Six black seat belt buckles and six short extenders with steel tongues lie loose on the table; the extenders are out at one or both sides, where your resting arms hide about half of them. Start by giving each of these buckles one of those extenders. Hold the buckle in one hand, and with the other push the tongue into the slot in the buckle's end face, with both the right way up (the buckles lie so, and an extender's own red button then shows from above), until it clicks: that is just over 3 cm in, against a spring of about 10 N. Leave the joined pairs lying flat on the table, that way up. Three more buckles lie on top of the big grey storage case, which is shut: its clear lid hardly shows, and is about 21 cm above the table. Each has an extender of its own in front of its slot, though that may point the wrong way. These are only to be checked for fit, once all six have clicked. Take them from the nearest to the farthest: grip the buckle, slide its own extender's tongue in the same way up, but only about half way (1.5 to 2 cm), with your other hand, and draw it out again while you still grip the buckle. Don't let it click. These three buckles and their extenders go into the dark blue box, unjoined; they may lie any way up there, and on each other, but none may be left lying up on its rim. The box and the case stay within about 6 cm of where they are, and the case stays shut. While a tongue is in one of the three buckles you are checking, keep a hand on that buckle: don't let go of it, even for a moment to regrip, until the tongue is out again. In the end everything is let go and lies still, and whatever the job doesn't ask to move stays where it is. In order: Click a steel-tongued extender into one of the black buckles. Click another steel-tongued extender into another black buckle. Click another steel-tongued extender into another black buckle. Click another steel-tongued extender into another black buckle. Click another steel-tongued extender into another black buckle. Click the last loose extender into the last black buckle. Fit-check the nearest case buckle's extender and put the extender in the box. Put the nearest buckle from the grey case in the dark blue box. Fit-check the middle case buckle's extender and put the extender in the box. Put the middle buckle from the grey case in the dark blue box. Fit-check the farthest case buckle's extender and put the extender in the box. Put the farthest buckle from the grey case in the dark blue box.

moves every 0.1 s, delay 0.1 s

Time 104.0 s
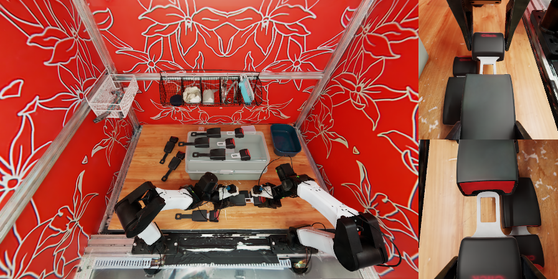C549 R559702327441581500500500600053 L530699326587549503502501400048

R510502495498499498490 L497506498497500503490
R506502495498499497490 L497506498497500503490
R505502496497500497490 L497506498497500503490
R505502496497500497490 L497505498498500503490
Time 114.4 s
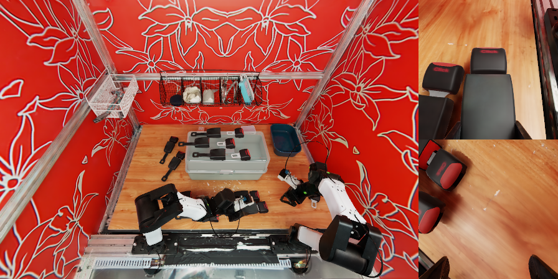C549 R594699333467593516578518559073 L545708318582555514517500401048

R541507506490528493500 L497521499
R541507507491528493500 L498513499
R542506508491528493500 L498506500500499499519
R542506508491528493500 L496506499500499501519
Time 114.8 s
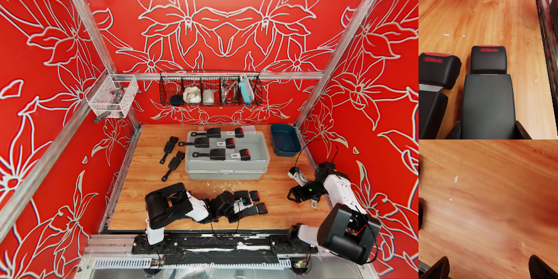C549 R606701335476596515593518533073 L546712318583553515517500401048

R543506508491528493500 L495507498499500502517
R543506508491528493500 L491515496498500505500
R543507507491528492500 L488507496498500506500
R543507507491529492500 L486498495498500505500
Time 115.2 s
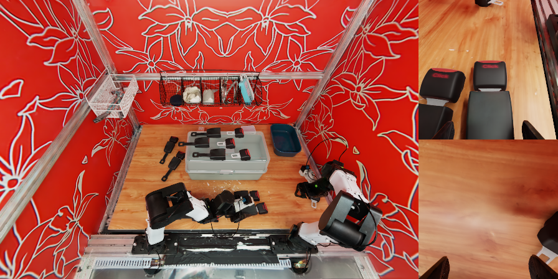C549 R619703337486598511599514505073 L547709319586548516517502402065

R542507507491528492500 L480491494498500505500
R541506506491528493500 L475486493498500505500
R538506506492526493500 L471494492497500508505
R534505504493524494500 L470503491495500511505
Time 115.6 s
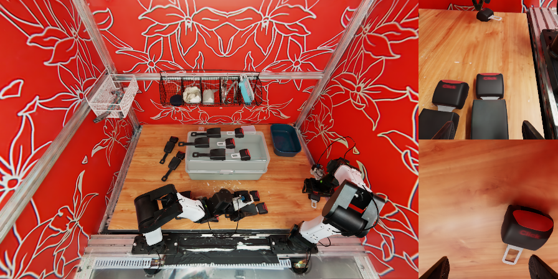C549 R631705339494600505597507478073 L545698318589542517518503402067

R527505502494519495500 L473519492494500514500
R522504502495515495500 L475530493493500515500
R514503501496509497500 L478534493494501515500
R509502501497505498500 L480531494494501513500
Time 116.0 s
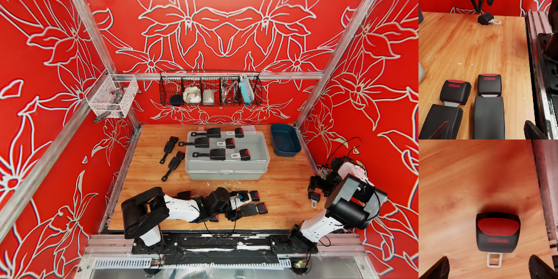C549 R637706340498600502593502463073 L542697318587546517518502402069

R506502500498503498500 L483526494495501511500
R505502499498502499500 L485524494496501510500
R504502499 L485523494496501509500
R504502499 L485522494496501509500
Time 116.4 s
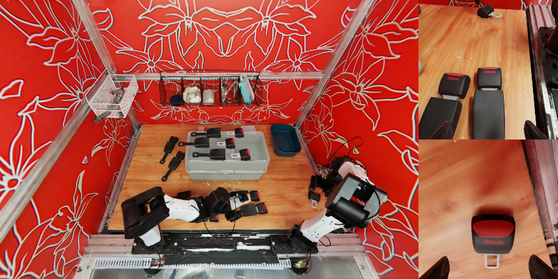C549 R638706340499600501592501461073 L541698317586548516518502402069

R503502500 L487520495496501508500
R502501500 L491513496498501506500
L495506498499501504500
L498503499
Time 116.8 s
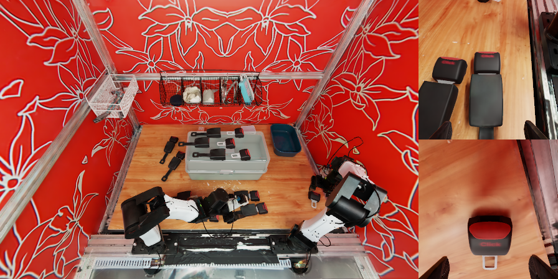C549 R638706340500600500592500460073 L538703316583554514517499402069

hold
L501497500
L502496501
L502496501
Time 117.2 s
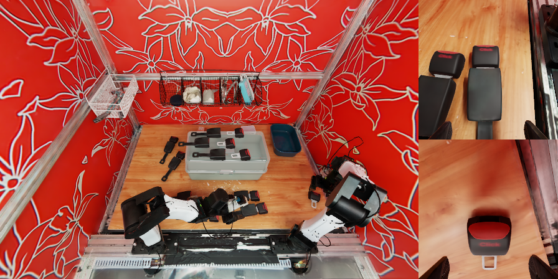C549 R639706340500600500592500460073 L537704316582556514517499401069

L502497501
L502497501
L502497501
L502498501
L502498501
R500511499 L496497503
R500521499 L490497505500501499500
R499530498 L482497508500502499500
R499535497500501500500 L475502506499504501500
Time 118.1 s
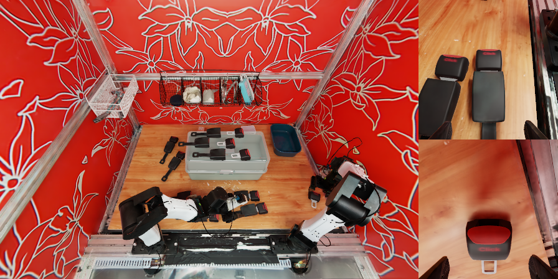C549 R638710340499600499592501460073 L536701319584553515518500402069

R500528499 L467507505498506503500
R503520501 L462509504497508503500
R503511502502501498500 L459509503497509503500
R502507501 L459510500497510504500
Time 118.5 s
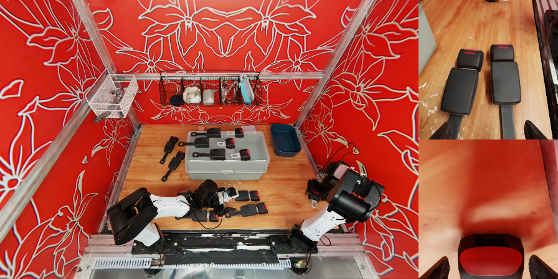C549 R638717340499600499591501460073 L525700325584553514516500401069

R500506499501500499460 L460510497496510504500
R499505497500500500460 L460511496496511504500
R498505497500500500460 L458513494495510504500
R498505496500500500460 L458514492495509504500
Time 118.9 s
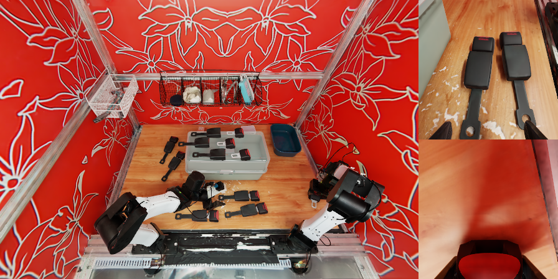C549 R639717340500600500591500459053 L513699330584553512513501401069

R502489501503500498460 L459514489495509504500
R506473507505500496460 L460514488495509504500
R504460506505502496490 L460514487494508504500
R501448506505503496490 L461512487494507504500
